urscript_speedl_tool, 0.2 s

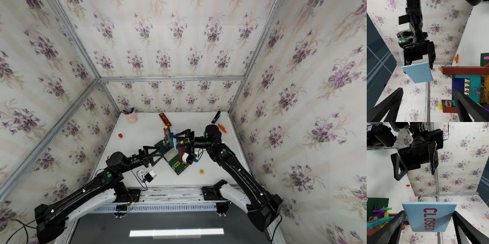R -32 525 312, -99 10 10, -8 -98 16, 75. L -122 562 268, 94 -5 35, 3 100 6, 83. Camera 883, 0 76 65, 100 0 0

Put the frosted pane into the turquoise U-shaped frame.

speedl(in_tool([0.098, -0.073, 0.027, -0.02, 0.47, -0.25]), a=5) # right
rq_move(152) # right
speedl(in_tool([0.000, 0.000, 0.000, 0.00, 0.00, 0.00]), a=5) # left
rq_move(0) # left
